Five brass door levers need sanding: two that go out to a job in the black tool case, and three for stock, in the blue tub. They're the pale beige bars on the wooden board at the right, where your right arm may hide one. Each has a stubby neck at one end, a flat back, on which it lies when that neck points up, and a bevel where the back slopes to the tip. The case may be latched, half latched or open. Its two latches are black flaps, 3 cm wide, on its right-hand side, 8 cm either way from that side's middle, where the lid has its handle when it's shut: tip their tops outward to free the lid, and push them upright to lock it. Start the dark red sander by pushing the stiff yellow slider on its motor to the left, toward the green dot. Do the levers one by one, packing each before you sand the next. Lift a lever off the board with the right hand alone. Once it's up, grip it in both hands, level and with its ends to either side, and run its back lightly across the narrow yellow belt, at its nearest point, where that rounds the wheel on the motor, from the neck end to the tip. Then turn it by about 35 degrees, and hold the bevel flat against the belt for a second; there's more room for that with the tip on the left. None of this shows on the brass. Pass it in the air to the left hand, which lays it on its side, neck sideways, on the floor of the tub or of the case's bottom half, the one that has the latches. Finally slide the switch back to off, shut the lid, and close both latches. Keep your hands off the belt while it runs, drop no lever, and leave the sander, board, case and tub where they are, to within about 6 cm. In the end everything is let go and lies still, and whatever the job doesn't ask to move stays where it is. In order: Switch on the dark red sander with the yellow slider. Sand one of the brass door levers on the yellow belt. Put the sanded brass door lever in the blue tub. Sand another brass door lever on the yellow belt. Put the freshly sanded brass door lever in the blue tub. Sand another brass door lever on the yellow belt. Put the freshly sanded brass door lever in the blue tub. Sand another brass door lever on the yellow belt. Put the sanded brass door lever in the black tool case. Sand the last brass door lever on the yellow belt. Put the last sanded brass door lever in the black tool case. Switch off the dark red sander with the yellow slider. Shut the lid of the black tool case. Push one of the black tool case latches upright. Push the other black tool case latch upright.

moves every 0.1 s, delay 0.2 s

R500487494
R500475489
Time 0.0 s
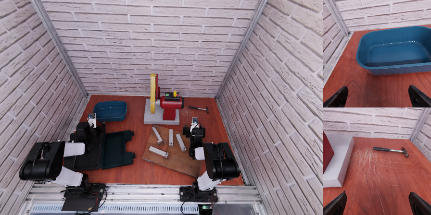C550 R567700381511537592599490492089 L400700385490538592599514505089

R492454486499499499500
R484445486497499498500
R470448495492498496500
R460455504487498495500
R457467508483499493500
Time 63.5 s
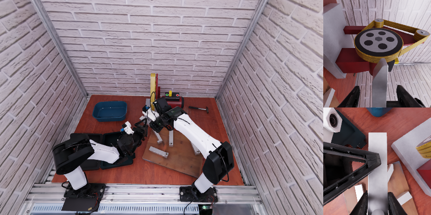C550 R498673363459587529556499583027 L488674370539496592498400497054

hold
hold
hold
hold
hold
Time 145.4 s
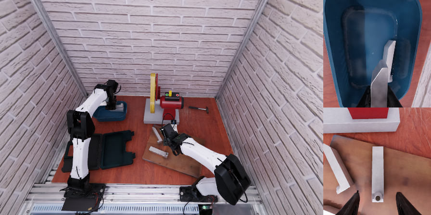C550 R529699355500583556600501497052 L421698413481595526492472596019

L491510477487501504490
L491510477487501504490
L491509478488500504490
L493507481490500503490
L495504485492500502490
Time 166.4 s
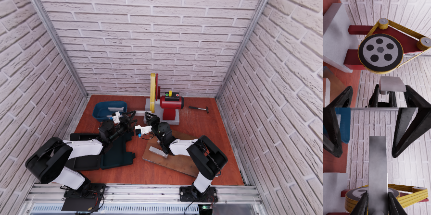C550 R486665379446502584497400501027 L472672378561505579502400505075

L501489501505500498500
L501492500504500499500
L501495500
hold
hold
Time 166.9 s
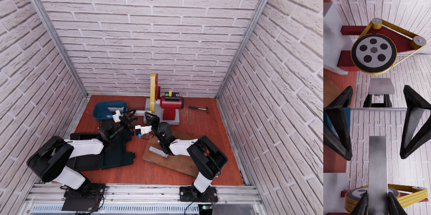C550 R486665379446502584497400501027 L473668379561499579499400499075

L499502501
L499502500
L500502500
L499502500
L499502500
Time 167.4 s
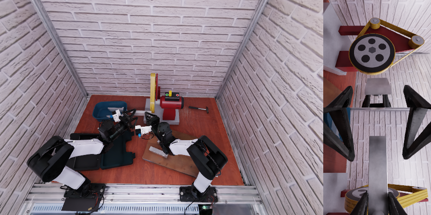C550 R486665379446502584497400501027 L473668379561498579499400498075

L500502500
L500502500
hold
hold
L500502500
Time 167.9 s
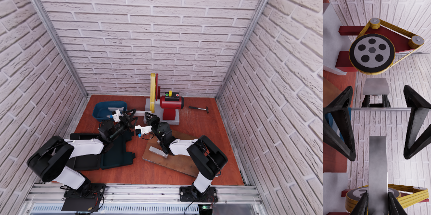C550 R486665379446503584497400502027 L473668379561498579499400498075

hold
hold
hold
L500502500
hold
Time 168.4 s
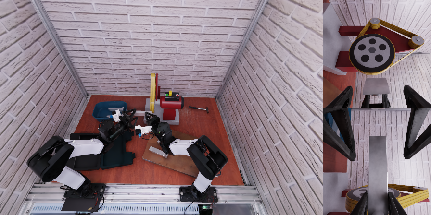C550 R486665379446503584497400502027 L473668379561498579499400498075

hold
hold
hold
hold
hold
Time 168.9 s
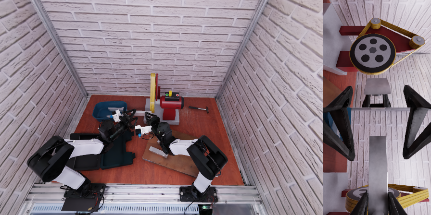C550 R486665379446503584497400502027 L473668379561499580500400499075

hold
hold
hold
hold
hold
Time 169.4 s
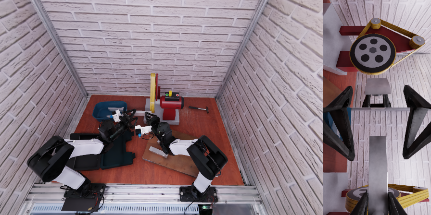C550 R486665379446503584497400502027 L473668379561499580500400499075

hold
hold
hold
hold
hold
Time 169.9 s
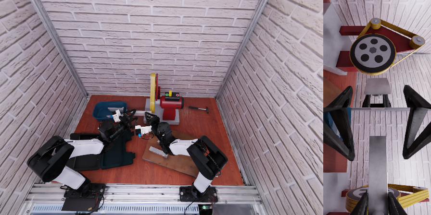C550 R486665379446503584497400502027 L473668379561499580500400499075

hold
hold
hold
hold
hold
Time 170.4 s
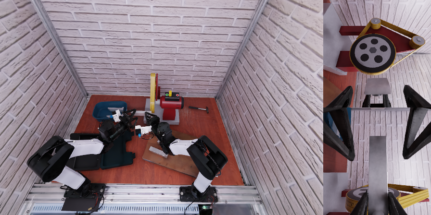C550 R486665379446503584497400502027 L473668379561499580500400499075

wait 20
L498502502500500500495
L497504504500500500495
L497504504500500500495
L498500503501500499495
L497496502502500499495
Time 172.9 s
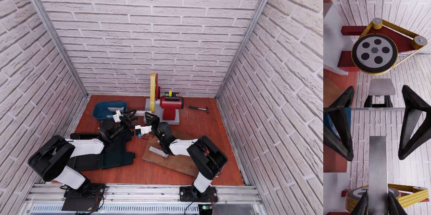C550 R486665379446503584497400502027 L473670380561500580500400500071

L497494501502500499495
L497494501502500499495
L498494501502500499495
L498494500502500499495
L499495500502500499495
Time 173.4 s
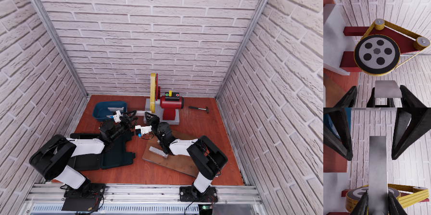C550 R486665379446503584497400502027 L473671380560501580501400500062

L500496499501500499495
L500497500501500499495
L500499500500500500495
L500499499500500500495
L500500500500500500495
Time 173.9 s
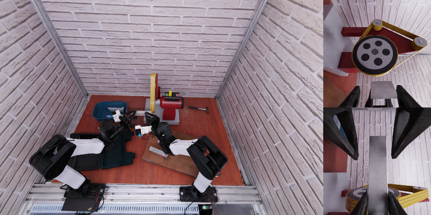C550 R486665379446503584497400502027 L472669380560499580500400499052

L500500500500500500495
L500500500500500500495
L500500500500500500495
L500500500500500500495
L500500500500500500495
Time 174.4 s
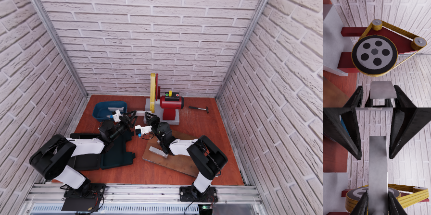C550 R486665379446503584497400502027 L472669380560499580500400499043

L500500500500500500495
L500500500500500500495
L500500500500500500495
L500500500500500500495
L500500500500500500495
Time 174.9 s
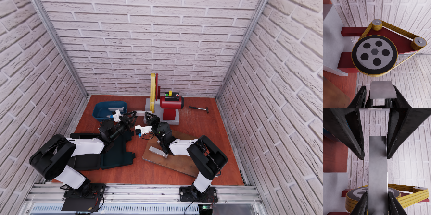C550 R486665379446503584497400502027 L472669380560499580500400499035

L500501500499500500495
L500502500499500500495
L500502500499500500495
L500502500499500500495
L500502500499500500495
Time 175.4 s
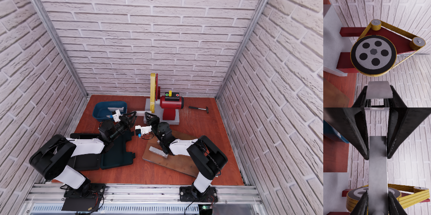C550 R486666379446503584497400502027 L472669380560498580499400498027

L500502500499500500509
hold
hold
hold
hold
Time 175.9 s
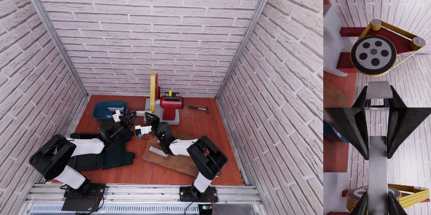C550 R486666379446503584497400502027 L472669380560498580499400498027

hold
hold
hold
hold
hold
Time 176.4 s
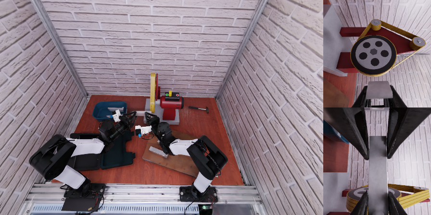C550 R486666379446503584497400502027 L472669380560498580499400498027

hold
hold
hold
hold
hold
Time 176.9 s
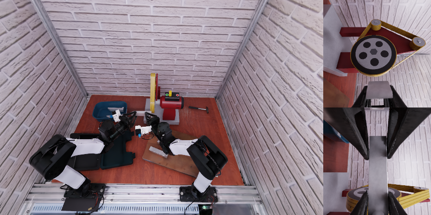C550 R486666379446503584497400502027 L472669380560498580499400498027

hold
hold
hold
hold
hold
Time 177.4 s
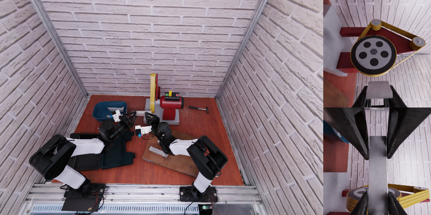C550 R486666379446503584497400502027 L472669380560498580499400498027

hold
hold
hold
hold
hold
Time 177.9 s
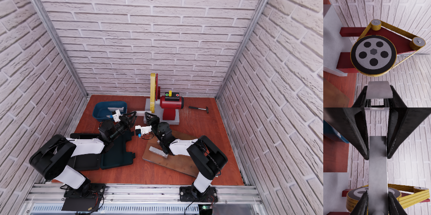C550 R486666379446503584497400502027 L472669380560498580499400498027

hold
hold
hold
hold
hold
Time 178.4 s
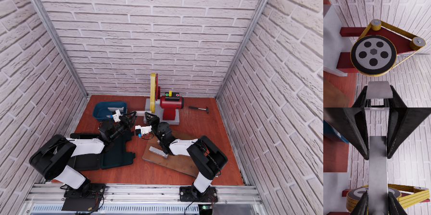C550 R486666379446503584497400502027 L472669380560498580499400498027

hold
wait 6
R500499503 L500500504
R500500507 L500499507
R499499510 L500498511
R499499513 L500498514
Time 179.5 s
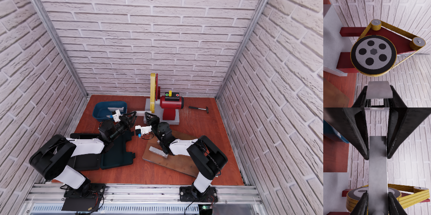C550 R486666379446503584497400502027 L472669380560498580499400498027

R499499516 L499499516
R499500516 L499499516
R500500514 L501499515502500500500
R502500512 L502499513
R505500509 L505499509
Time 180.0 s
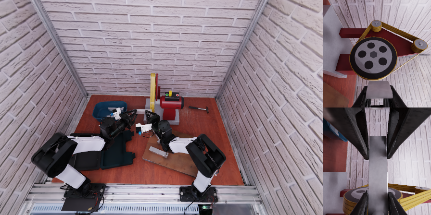C550 R486665383447503585497400502027 L473668384561499579500400499027

R506500505 L507499506
R508500504 L509499504
R511500503 L512499503
R513500502 L512498503
R515497501 L514496503
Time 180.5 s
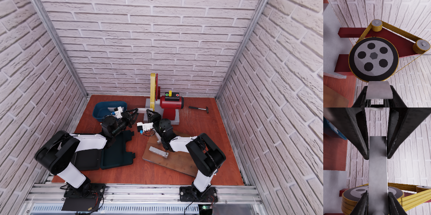C550 R488666385446503584497400502027 L474669386562500579500400500027

R517494501 L515492503504499499500
R518492501 L516490503505499499500
R518493501 L516491502504499499500
R517494501 L516491502504500499500
R518494501 L516492502504500499500
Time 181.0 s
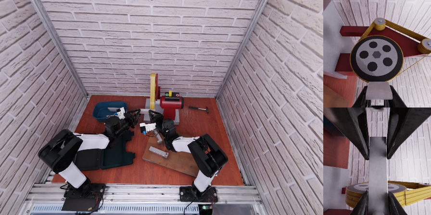C550 R492667384445505583496400503027 L478670386560501580500400502027

R518494501 L516492502504500499500
R518494501 L517492502504500499500
R518495501 L516492501504500499500
R518495501 L516493501504500499500
R518495501502502501490 L517493501504500499500
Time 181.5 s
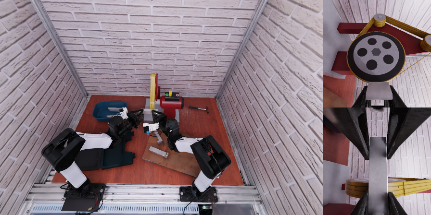C550 R496667384445505583496400503027 L483670386560501580500400502027

R519495501501503501490 L517493501504500499500
R519495501501503501490 L517493501504500499500
R519495501501503501490 L517492501504500499500
R519496501 L517493501504500499500
R518497501 L517495501503500499500
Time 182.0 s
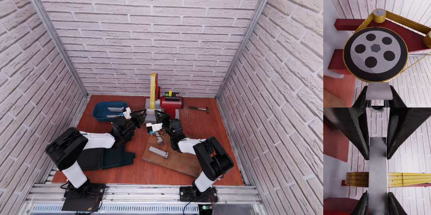C550 R501666384445504583496400502027 L487670386560501580500400501027

R518497501 L516495501503500499500
R518497501 L516495501503500499500
R519496502 L517494501504500499500
R519497502 L517494502504500499500
R519497502 L517494501504500499500
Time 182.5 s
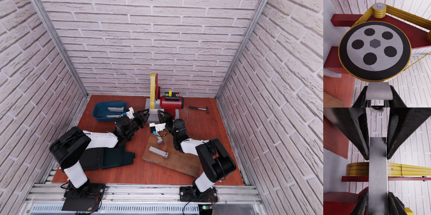C550 R505666384445504583496400502027 L491670386560501580500400501027

R519496501 L517493501504500499500
R519495502 L517492501504500499500
R519495502501503501490 L517492502504500499500
R518497502 L517494502504499499500
R516497499501505501490 L515494500504502499500
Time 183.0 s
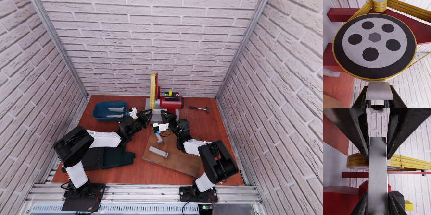C550 R510666384444504583496400502027 L497670386561501579500400501027

R514496495501508501490 L512494498504504499500
R511495488501514502490 L510493494504511499500
R510496482500520502490 L509494491504516499500
R507498482500526502490 L506495490504522499500
R503498482499528502490 L503496491504525499500
